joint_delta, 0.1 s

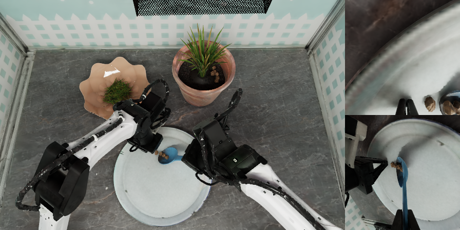R joints 35 82 62 -41 -13 68, 261 -72 142, 23 45 -86, -44 -74 -51, 4. L joints -34 126 95 -58 8 -4, 333 52 20, -8 -11 -99, -49 -86 14, 0. Camera 58 -34 916, 40 1 -91, 0 -100 -1

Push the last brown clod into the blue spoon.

R500500500500500500496
